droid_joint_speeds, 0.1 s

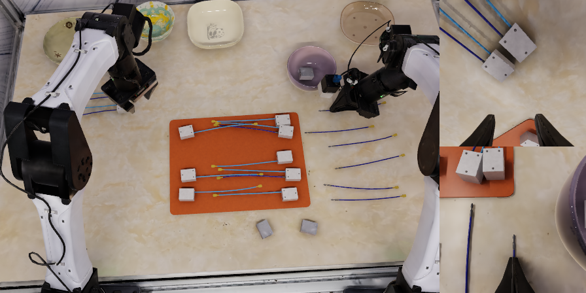R joints -2 136 104 -63 -35 -97, 437 -227 14, -3 57 -82, 100 5 0, 1. L joints -9 132 113 -75 0 -59, 432 234 62, -2 0 -100, 76 -65 -2, 42. Camera 6 12 853, 37 4 -93, 1 -100 -4

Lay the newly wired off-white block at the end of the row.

[0.00, 0.00, 0.00, 0.00, 0.00, 0.00, 1.00, -0.10, -0.03, -0.03, 0.01, -0.01, 0.63, 0.55]
